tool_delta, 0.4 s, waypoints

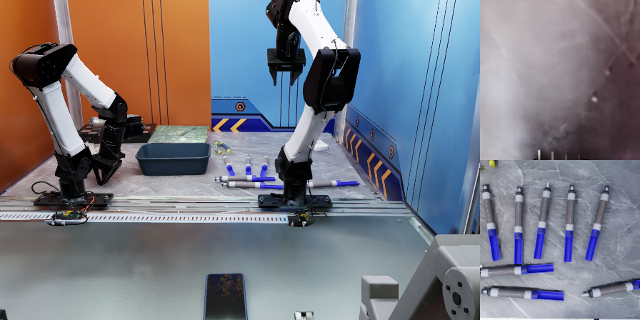R 126 167 1132, 1 85 52, 100 0 -1, 43. L -429 476 1132, -32 95 7, 24 0 97, 24. Camera 491, 0 34 94, 100 0 0

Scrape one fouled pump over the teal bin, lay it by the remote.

R498511539498498502499 L510499466501489502476
